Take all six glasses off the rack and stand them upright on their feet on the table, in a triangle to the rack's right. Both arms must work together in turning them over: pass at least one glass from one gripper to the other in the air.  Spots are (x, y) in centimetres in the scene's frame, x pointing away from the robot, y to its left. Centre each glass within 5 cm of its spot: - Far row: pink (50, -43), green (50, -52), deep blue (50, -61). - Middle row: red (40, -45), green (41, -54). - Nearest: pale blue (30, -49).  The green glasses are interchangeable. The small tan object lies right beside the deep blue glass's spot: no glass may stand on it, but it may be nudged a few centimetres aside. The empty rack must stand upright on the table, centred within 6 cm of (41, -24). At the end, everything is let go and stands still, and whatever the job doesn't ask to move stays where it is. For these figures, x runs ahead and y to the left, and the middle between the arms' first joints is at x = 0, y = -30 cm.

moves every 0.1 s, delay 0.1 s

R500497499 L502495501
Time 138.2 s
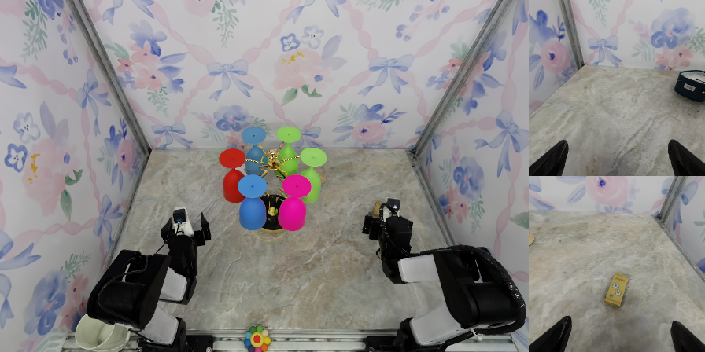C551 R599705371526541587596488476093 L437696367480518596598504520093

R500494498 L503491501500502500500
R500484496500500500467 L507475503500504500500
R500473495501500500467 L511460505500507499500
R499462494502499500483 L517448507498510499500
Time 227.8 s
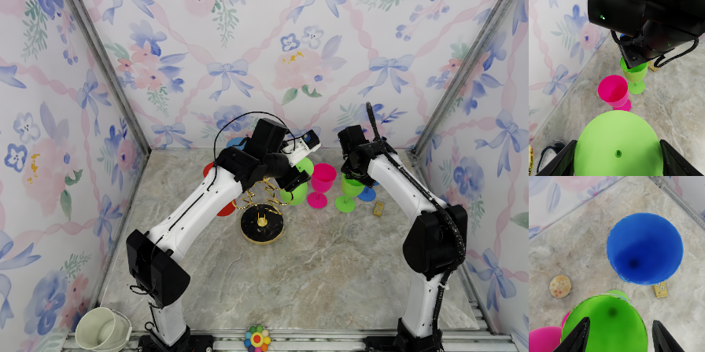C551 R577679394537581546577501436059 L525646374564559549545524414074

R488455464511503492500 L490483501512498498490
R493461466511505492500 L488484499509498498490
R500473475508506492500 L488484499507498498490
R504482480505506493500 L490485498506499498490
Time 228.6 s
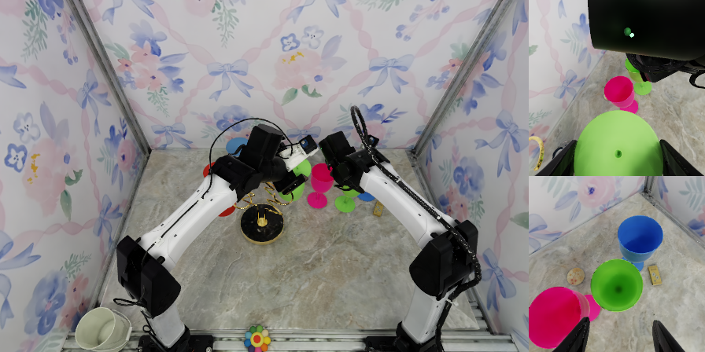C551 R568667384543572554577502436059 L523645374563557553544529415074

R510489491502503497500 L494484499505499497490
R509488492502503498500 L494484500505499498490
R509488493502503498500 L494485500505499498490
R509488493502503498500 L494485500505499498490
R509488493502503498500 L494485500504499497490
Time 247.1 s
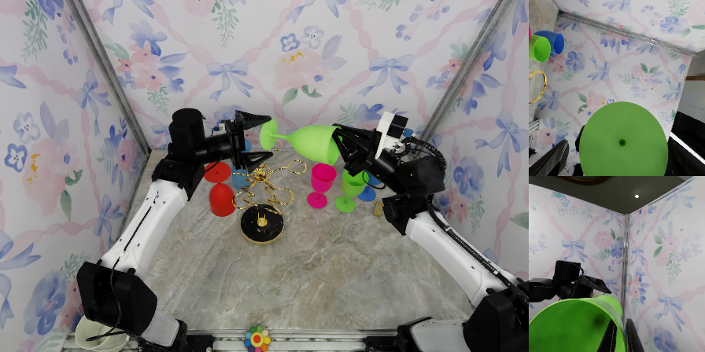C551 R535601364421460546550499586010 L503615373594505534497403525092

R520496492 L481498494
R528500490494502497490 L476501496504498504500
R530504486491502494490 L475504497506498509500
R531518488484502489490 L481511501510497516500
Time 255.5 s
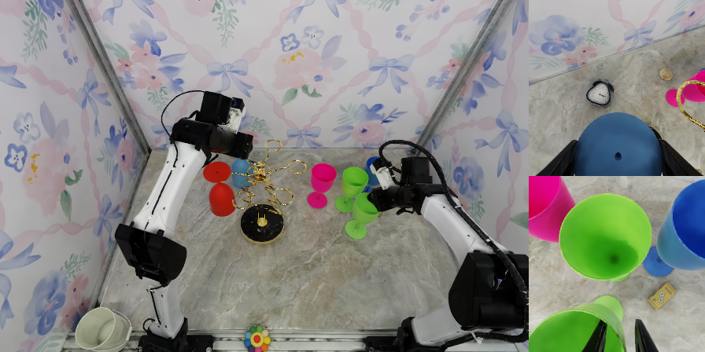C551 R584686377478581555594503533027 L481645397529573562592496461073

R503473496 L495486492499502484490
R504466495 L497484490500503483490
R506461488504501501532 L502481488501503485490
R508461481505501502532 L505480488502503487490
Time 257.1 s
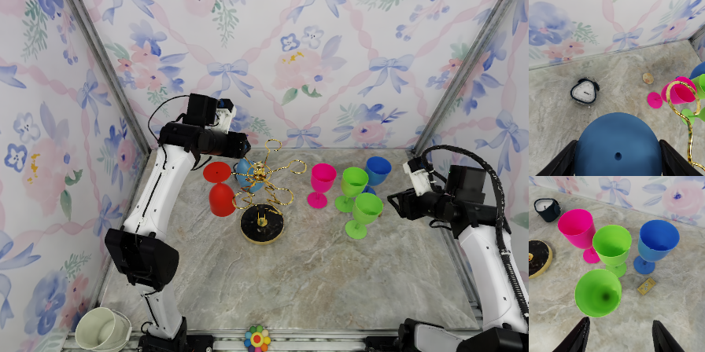C551 R591662361474567569595503532059 L481645395541570559590478462073

R499504495 L502486493504502497490
R500504495 L501490495503501498490
R499504495497500501500 L501496498
R499504495497500501500
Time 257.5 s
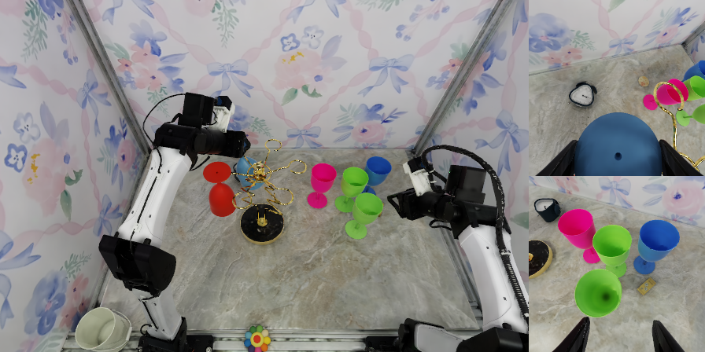C551 R591662361474567569595503532059 L481640393544566561589478461073

R500504495497500501500 L501504502
R500504495497500501500 L501504501
R499504495497500501500 L501503501
R500504495497500501500 L501503501
R500504495497500501500 L501503501
R500504495497500501500 L501503501
R500504495497501501500 L501503501
R500504495497501501500 L501503501
R500503496 L501503501
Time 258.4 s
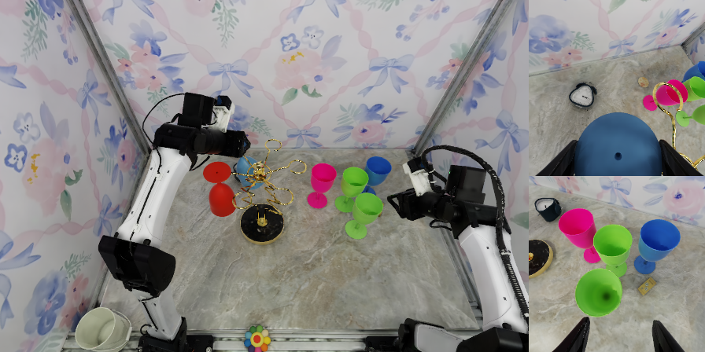C551 R591662361474568569594503533059 L481640393544566561589478461073

R500503496 L501502501
R500503496 L501502501
R500503496 L501502501
R500502496 L501502501
R500502497 L501502501
R500502497 L501502501
R498499497500500502500 L502502500
R496496497501500504500 L503502500
R491489497505500508500 L505502498
R487482498509500511500 L507502496
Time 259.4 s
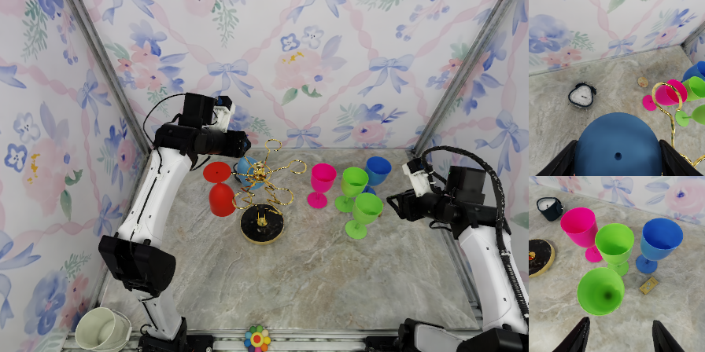C551 R590662360472567569594505534059 L482641393544566561589477460073

R482472500515499515500 L507502495
R479464502519498519500 L507499495
R476458504521496521500 L505496495
R474454505522495522500 L505494495
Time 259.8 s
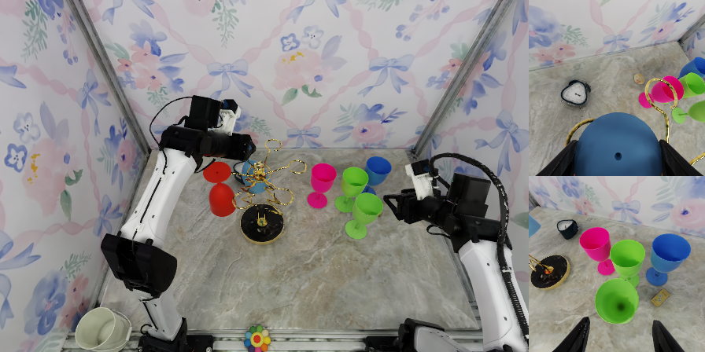C551 R585656359462551577592514536059 L486643391546567558588476459073

R475452505522493521500 L504493495
R476452503521492520500 L504494496502498501490
R474450501522490519500 L504495501502498501490
R473449499523488518500 L504497505502497501490
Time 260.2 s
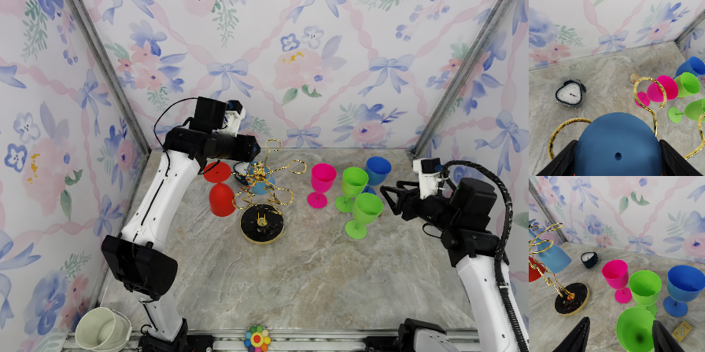C551 R579646359451528582587523544059 L489642390546567558588475458073

R472447497524486517500 L503498508501497501490
R473444496525486516500 L502500511500497502490
R474442493525485515500 L501500516500497502490
R475443492524485514500 L501503519499498502490
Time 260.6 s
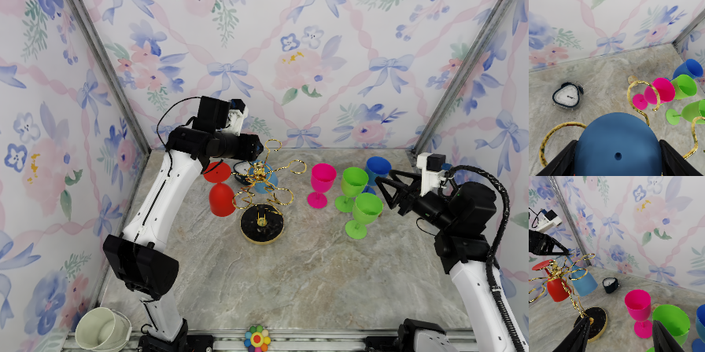C551 R571634359438502578576525560059 L491640391547565560587475458073

R476445491524485513500 L498508520498498503490
R477447490524485513500 L494509520497499503490
R478450488524485512500 L491509521498499502490
R480450487524486512500 L490507522
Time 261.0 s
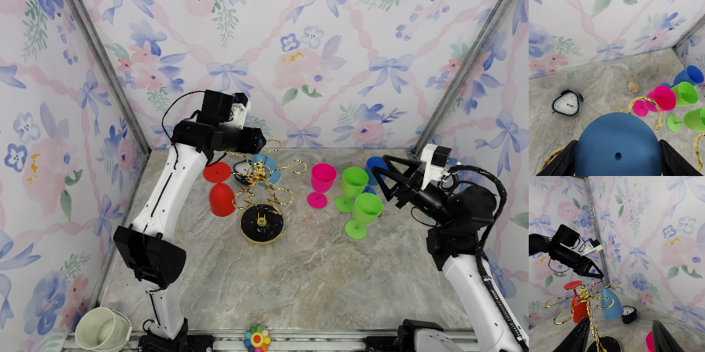C551 R564620357427479565563517576059 L492640397547565560588475458073

R481453487523487511500 L493504524501498499490
R481454487522488511500 L499500526503498497490
R481458490518491509500 L512496529504497491490
R481462493516494508500 L523490535506496485490
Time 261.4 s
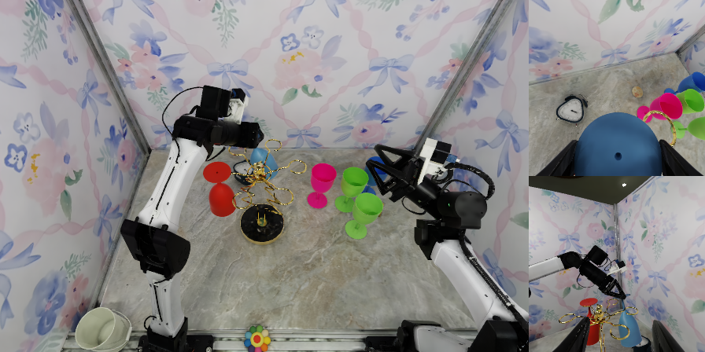C551 R557612355421463549550507586059 L491640403547563562588474460073

R484470499511497507500 L531483536505496477490
R488479507506501506500 L534479533502496471490
R493485511502503506500 L534474520497499467490
R496488512501504506500 L532470508494502464490
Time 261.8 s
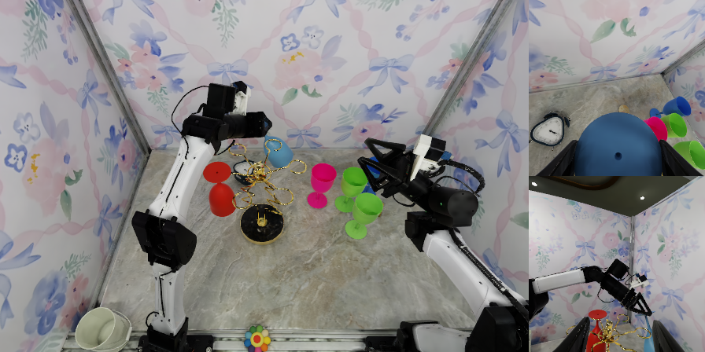C551 R550607353418458540544499590059 L499637412557550565581454464073

R500490512499504505500 L524469495490504465490
R502491513499505505500 L519472488487506467490
R503490512499504505500 L512473476482508469490
R503490511499504505500 L508465466481509469490
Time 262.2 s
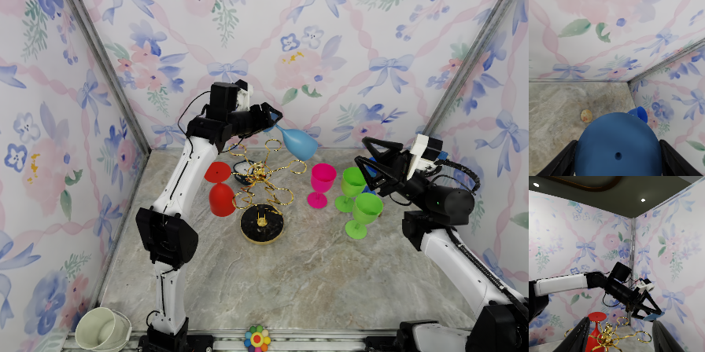C551 R550607354419457540545498589059 L507635410573539555561426472073

R502490511498504505500 L501457459480509470490
R502491510498504505500 L498455455480510471490
R502491510498504505500 L497458453478511472490
R503491510498503505500 L497466452476511474490
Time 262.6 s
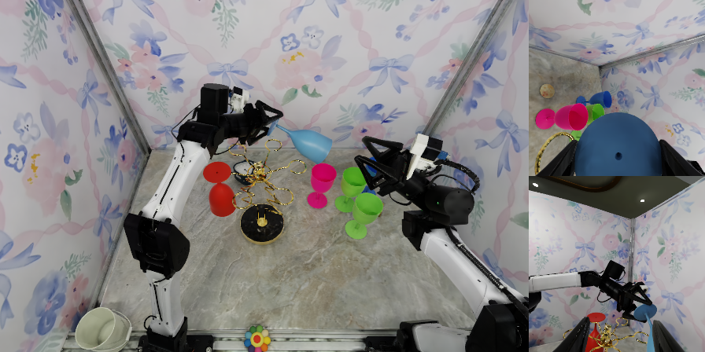C551 R550607354419457540545498589059 L507626398586528542536408487073

R503491510498503505500 L497472453474511476490
R503491510498503505500 L496474455474511478490
R503491510498503504500 L495474455474511480490
R503491510498503504500 L494474455474510481490
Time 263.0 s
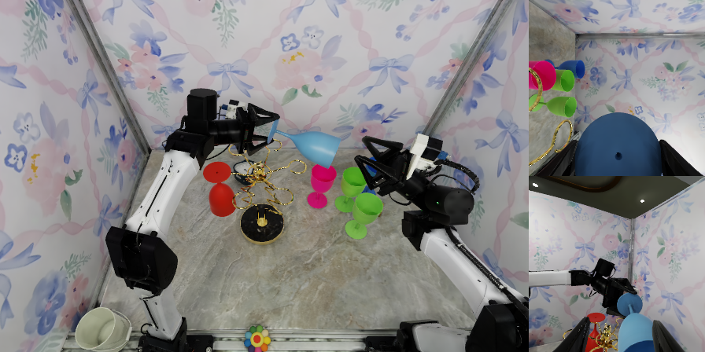C551 R550607354419457540545498589059 L506621385595518527515402512073

R503491510498503504500 L494477462478509485490
R503492510498503504500 L495481470482507488490
R502492510498503504500 L496486483489505493490
R502494509498503504500 L497493493493502496490
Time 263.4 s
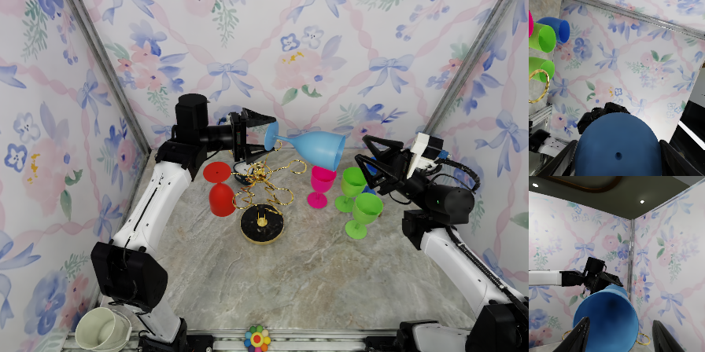C551 R550606354419456540546498589059 L505615374598509518504404529073

R502495509498503504500 L497497498496501498490
R502496508497503504500 L496499500
R502496508497502504500 L496500501
R501496508498502503500 L496500501
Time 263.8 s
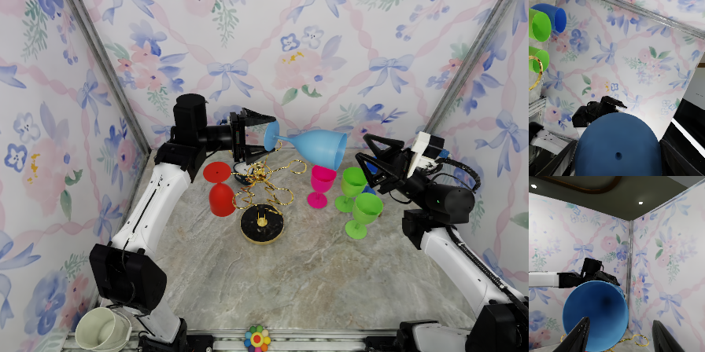C551 R550605354420456541546498589059 L505614374598508516502405532073

R501496507498502503500 L496500501
R501496507498502503500 L497500501
R501496507498502503500 L497501501
R501496507498502503500 L497501501
R501496507498502503500 L497501501
R501496507498502503500 L497501501
R501496507498502503500 L498501501
R501497506498502503500 L498501500
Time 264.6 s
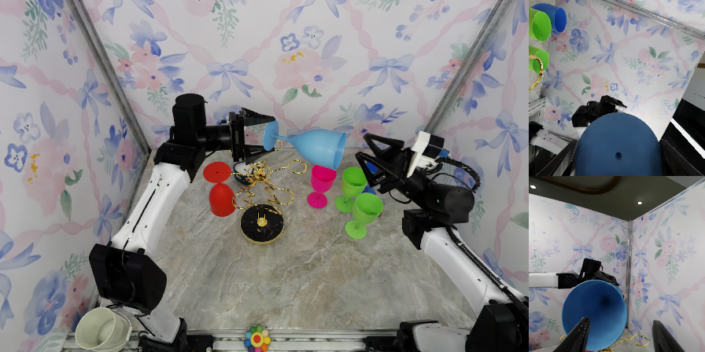C551 R550605355421455542547499588059 L505614374598508516502405532073

R501498505
R501499502
R500499501
hold
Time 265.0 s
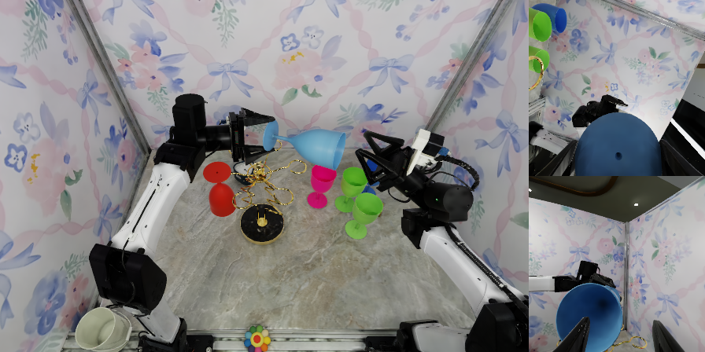C551 R550605356422455543548501588059 L505615374598508516502405532073

hold
hold
hold
hold
hold
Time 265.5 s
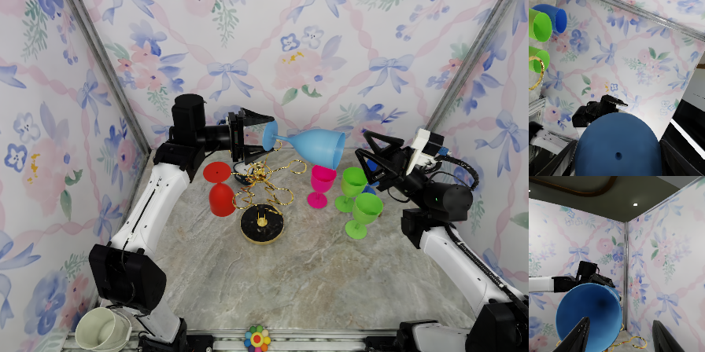C551 R550605356422455544548502588059 L504614374598508516502405532073

hold
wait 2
R498499501500500500491
R496499502500500500491
R488499504500500500494
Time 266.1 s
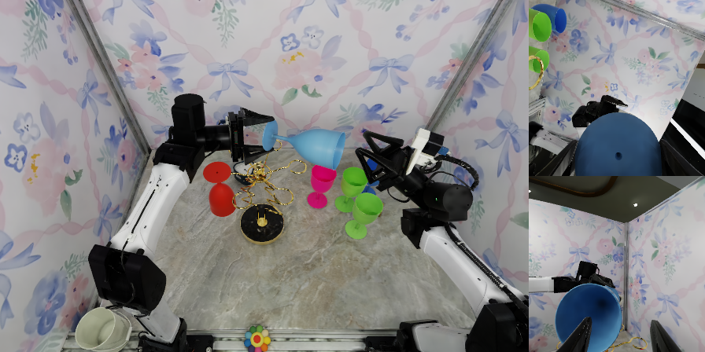C551 R550604356422454543548502588051 L504614374598508516502405532073

R483500508
R479500511499501499490
R479499513499503499490
R481499514500503499494
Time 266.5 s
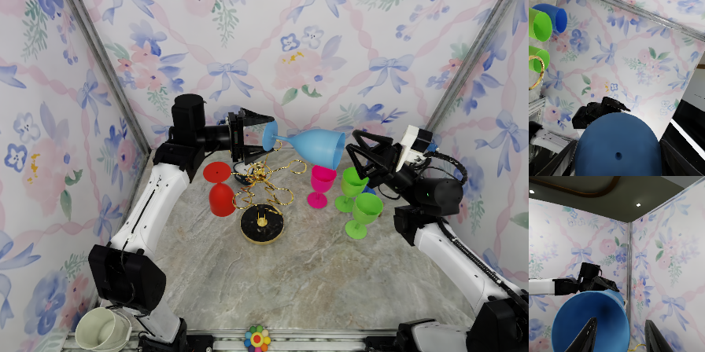C551 R543603358421454542546502589041 L504614374598508516502405532073

R483499514500503499500
R486499514500503499500
R487499512
R490498509
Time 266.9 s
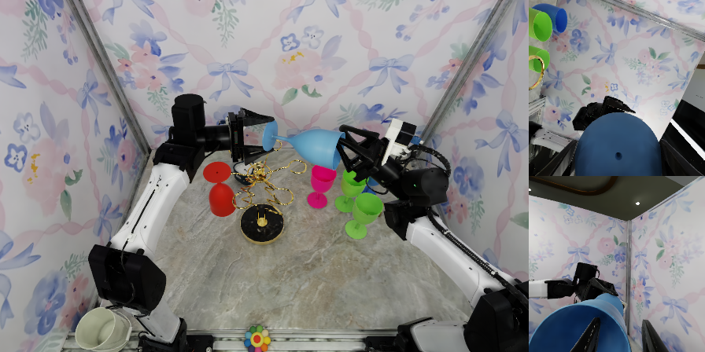C551 R537602361422455543547502588040 L504615374598508516502405532073

R493499507
R497500505500501500460
R499501503500501500460
R501500503499501501481
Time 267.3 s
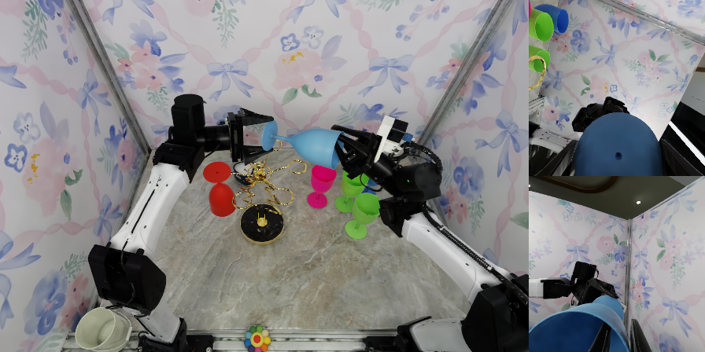C551 R534602362420456541547497588015 L504616374598509516502408538073

R503498506496502503486 L501496502507500500490
R503498506496502503486 L501496502507500500490
R503498506496502503486 L501496502507499500490
R503498506496502503490 L501496502507500500520
R503498506497502503490 L501496502507500500520
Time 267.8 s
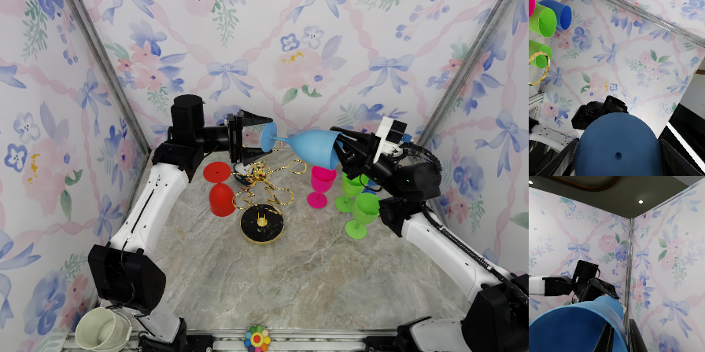C551 R534602362421456542548498588014 L504615374598509516502407537078

R506498503498501502490 L497496501505499500514
R507497496 L494498500
R513497490501499500490 L485498498501500500500
R519497485501499499490 L476499496501500501500
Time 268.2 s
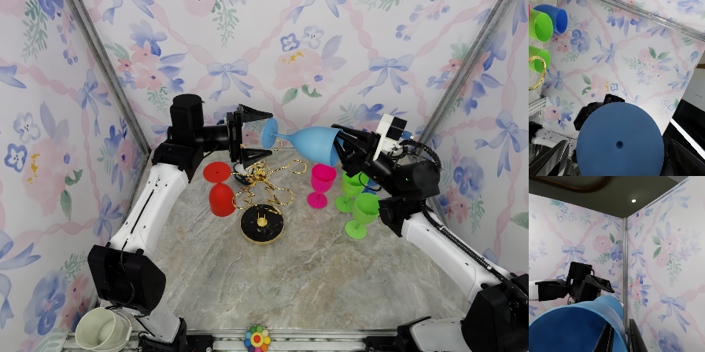C551 R535602364423456546549504587014 L503614374598508517502405531092

R526501481497501497490 L470501495505500502500
R527507477493502494490 L470505492508501504500
R525519477484503491490 L472510491516501507500
R524531481477505488490 L473515492523502510500
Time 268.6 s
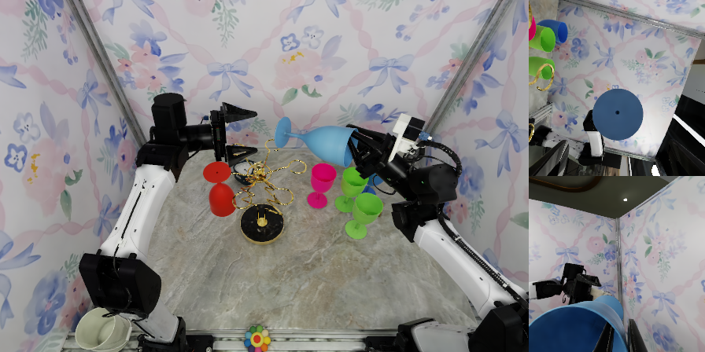C551 R545600360426460554555510583014 L492613373598508520504402519092

R524544486471507487490 L473518493528502513500
R523554490467508485490 L473519493531502514500
R523562493465510485490 L473516492534502515500
R524563493464512485490 L474514491536503515500
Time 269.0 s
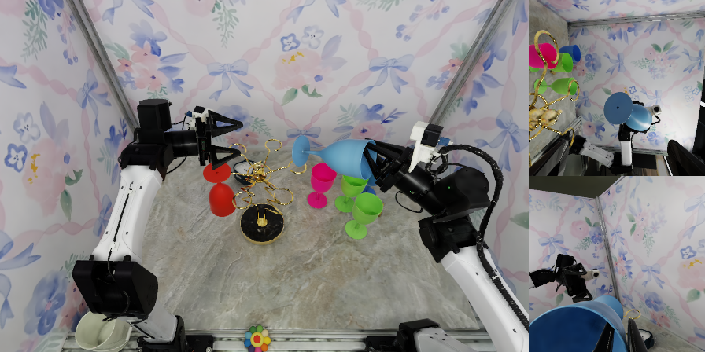C551 R553610356430485570565527571014 L483619373596515525518402489092

R524559491467513485490 L474512490536504516500
R523554489470513485490 L474511489537505516500
R520556489471514484490 L475511489535505516500
R519559490471514484490 L475514490532505516500
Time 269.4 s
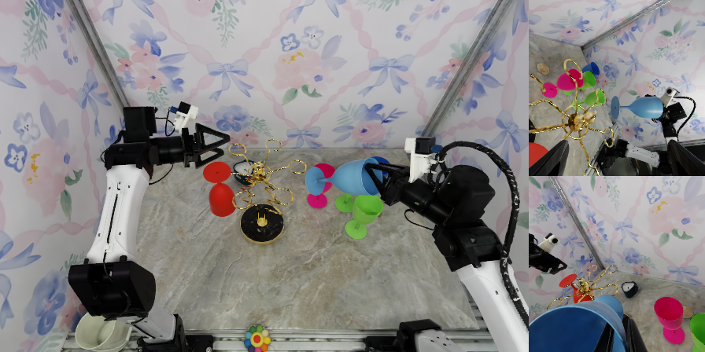C551 R561627355444521580580539546014 L473623372593520531533418454092

R517561492472515483490 L476517491531506516500
R514562494473515483490 L475517492531507516500
R512562497475516482490 L474521493531507517500
R513561499477518482490 L473524495530508516500
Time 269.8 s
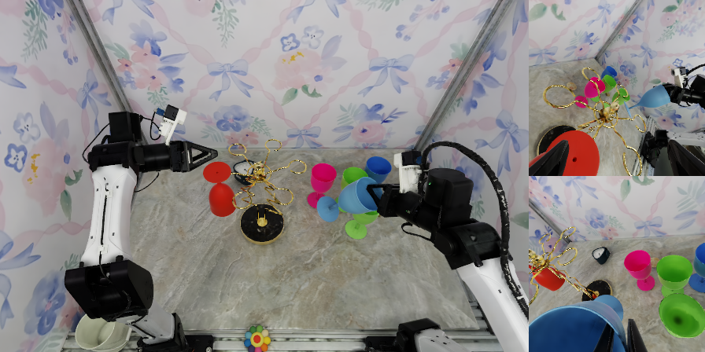C551 R565647353465555576592533519014 L465626369590525535543446427092

R513558499480519481490 L472527496528508516500
R514557500481521481490 L472528497527509516500
R514556501484520482490 L474527496526509516500
R514556501486519483490 L477526495526510515500
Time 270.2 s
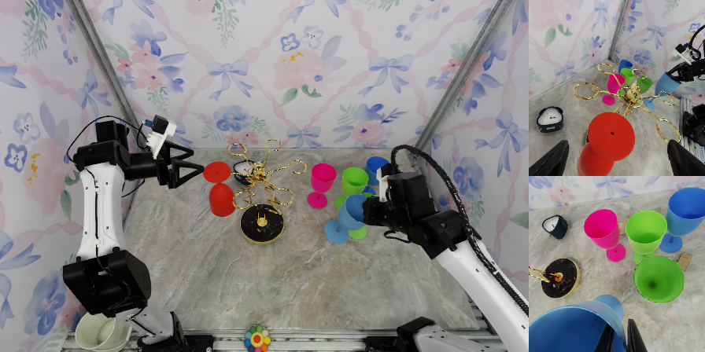C551 R568664352492576565599514496014 L455633369588529538544481412092

R512551500490515487490 L489524496519509512500
R509546498492512490490 L500524498513508508500
R506534498496507495490 L515524500502505503500
R502524500499504499490 L524524502495503500500
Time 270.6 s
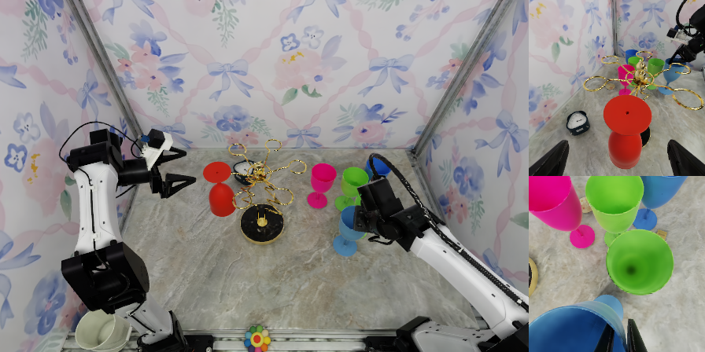C551 R571678352513582555598497481014 L452639369587530538538505408092

R499514501 L525514502494502499500
R496508503501500503490 L520505503494500498500
R494506503501499504490 L509503503493498498500
R494506503501498503490 L504505502492497498500
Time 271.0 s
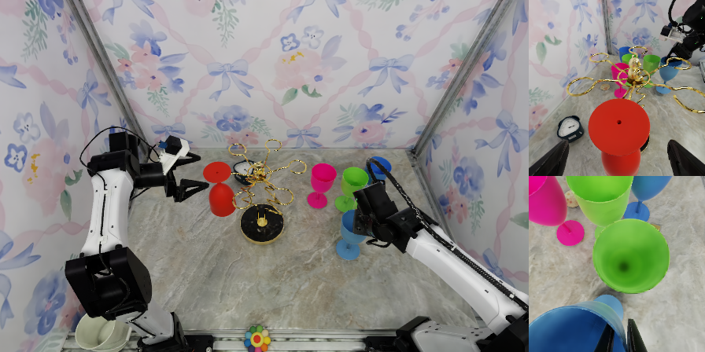C551 R573680351516582555598496479014 L460641369589531535535506406092

R494506503501498503490 L501506501492498498500
R494506502501498503490 L501506499492498498500
R494507502500498503490 L501505498492499498500
R494507502500498504490 L501505498491499497500
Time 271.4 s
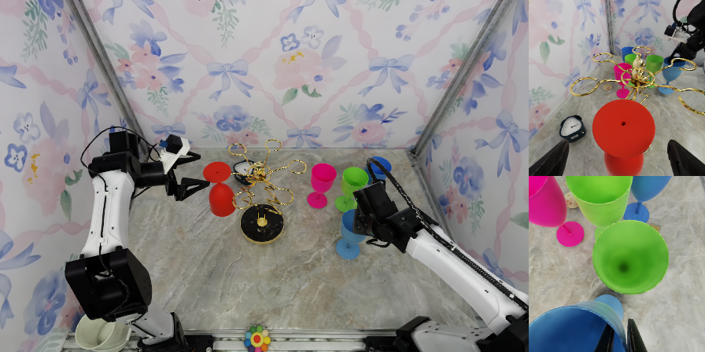C551 R573680352516582555598496478014 L460642370588531536536506407092

R494507502500498504490 L501505497491499497500
R493507502500498504490 L502505497492499497500
R493507502500498504490 L502505497492499498500
R493507502500498503490 L502505497492499498500
R494507502500498503490 L502504497492499498500
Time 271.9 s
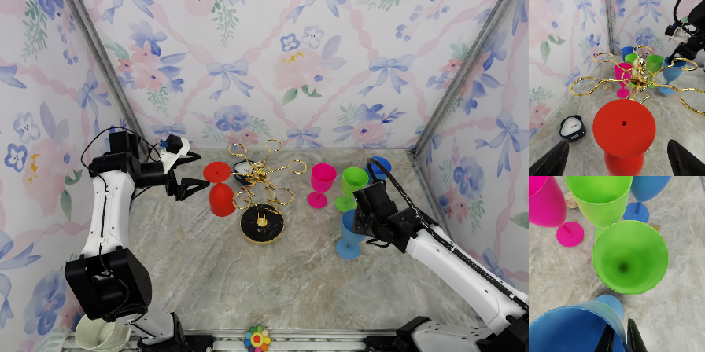C551 R573680352516582555598496478014 L460642370588531536536506407092

R494507502500498503490 L501504497492499498500
R494506502500498504490 L501504497492499498500
R494506502500498504490 L502504497492499498500
R493507502500498504490 L502504497492499498500
R493507502500498504490 L501504497492499498500
R494506502500498504490 L502504497492499498500
R494506502500498503490 L502504497492499498500
R494506502500497503490 L502504497492499498500
R494506502500497503490 L502504497492499497500
R493506502500497503490 L502504497492499497500
R493507502500498504490 L502504497493500498500
R494507502500498503490 L502504497494500498500
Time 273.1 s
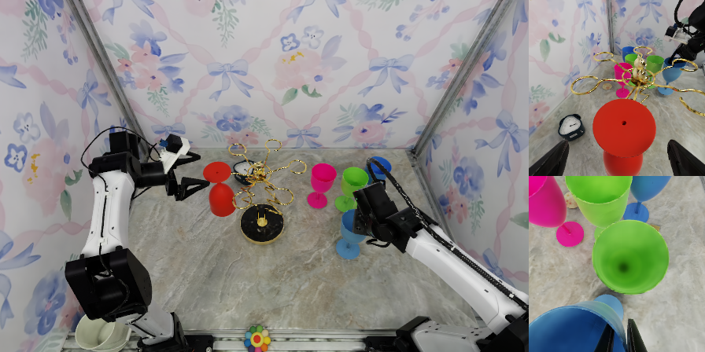C551 R573680352516582555597496478014 L460642370588531536537504407092

R494506502500497503490 L502504497494500498500
R493507502500497503490 L502504497494500498500
R493508502501497504490 L505505498494500498500
R492509502501498504490 L508506499494500498500
R491511502501497504490 L514509501494500498500
R489512502501497505490 L519510504495499499500
R489513502501498505490 L521510506496499499500
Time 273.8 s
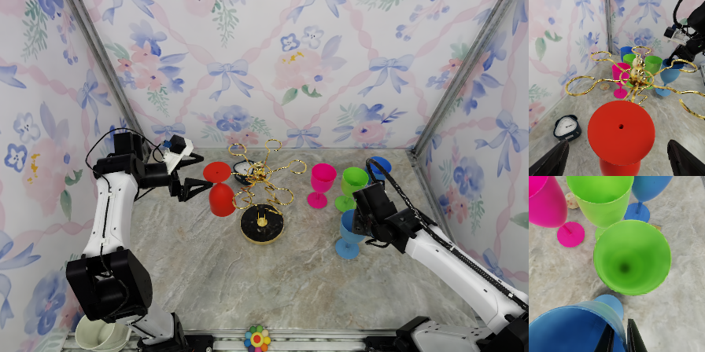C551 R572681352515582556598496478014 L463644370589531534536501407092

R488513503501498506490 L521509509497498499500
R489512503501498505490 L516507510497498499500
R490513503501498505490 L512506509497498499500
R491513502500497504490 L506504507497498499500
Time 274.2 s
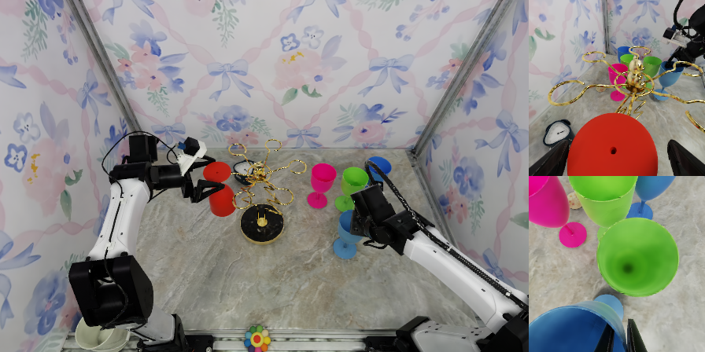C551 R571682352515581557598498478013 L470646371589531534535501406092

R492512501500497504490 L502504505497498500500
R492511501500497504490 L501503503497498500500
R493511501500497504490 L501503501497498500500
R493512501500497504490 L501503501497499499500
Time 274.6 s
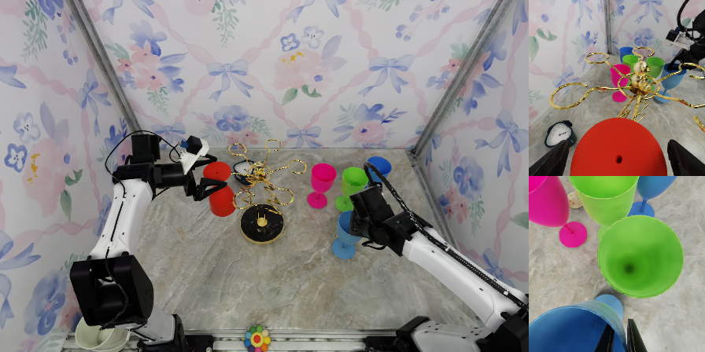C551 R571683352514581557598498478013 L470646372588531535536501407092

R493512501500497504490 L501503500497499499500
R493511501500497504490 L501503500497500499500
R493510501500497504490 L501503499496500499500
R493509501500497504515 L501503499496500499500
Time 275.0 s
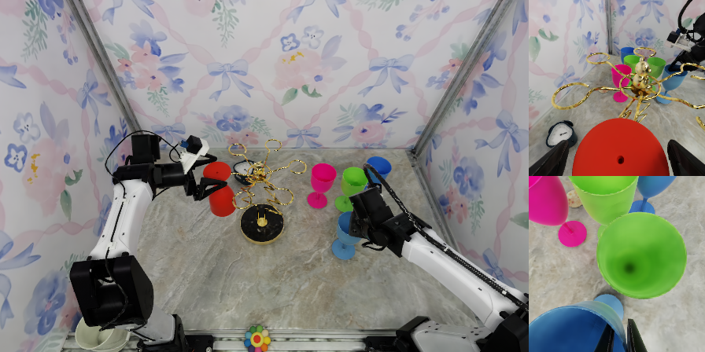C551 R571684352514581557598498478013 L470646372588531535537501407092

R493509500500497504515 L501503499496500499500
R493509500499497504513 L501503499496500499500
R493509500499497504500 L501503499496500499500
R493509499499497504500 L501503499496500499500
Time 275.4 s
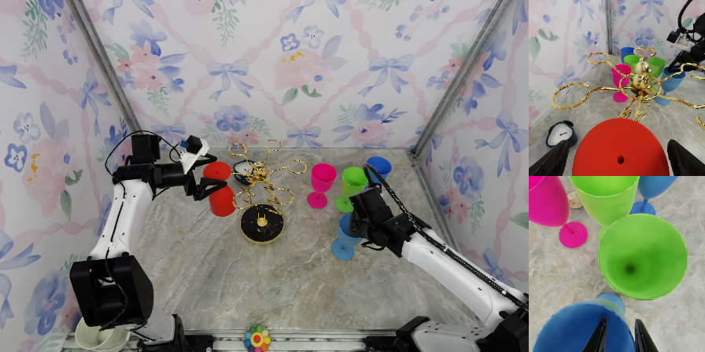C551 R571684353514581557598499478027 L470646372588531535537501407092

R493509499499497504500 L501503499496500499500
R493509499499497504500 L501503499496500499500
R493508500499497504500 L501503499497500500500
R493506499499497504500 L501502500
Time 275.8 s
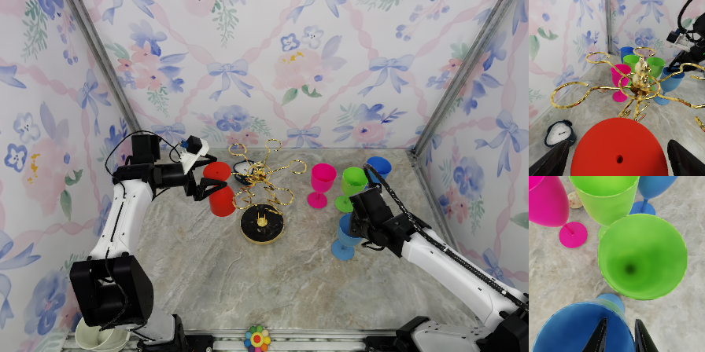C551 R571685353514581557598499478027 L470647372588531535537500407092

R494503499499497503500
R494498498499498503500
R494493498499498503500
R493484496499498503500
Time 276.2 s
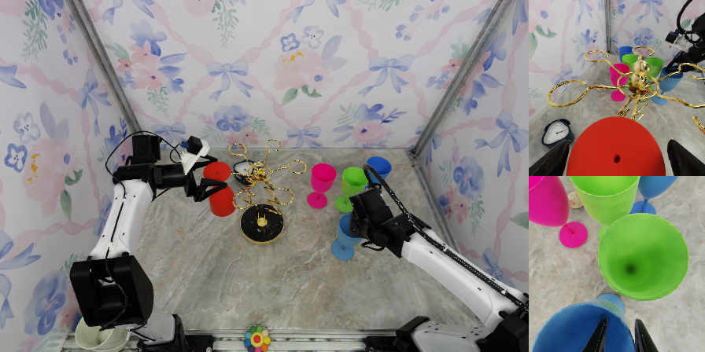C551 R571685353514581557598499478027 L470647372588532534537499407092

R493476495500497503500 L500500502
R493471488502497503533 L500500502
R494471479504498502533 L500500502
R495469467507499501517 L500500502
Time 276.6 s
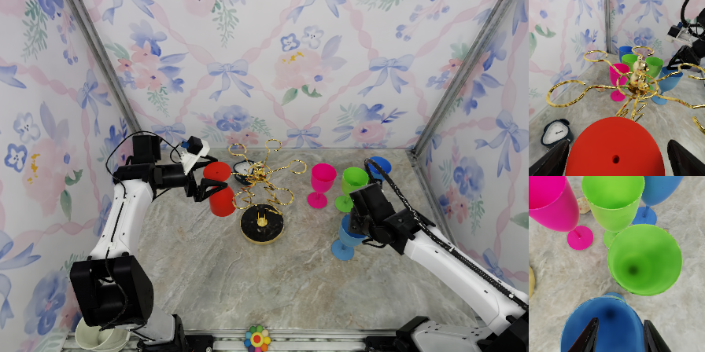C551 R568677351512580559598500480059 L470647372588532534536499407092

R496467461509500500500 L500500502
R499470463510501500500 L500500502
R503475468509503499500 L499500502
R506483477506504499500 L499500502
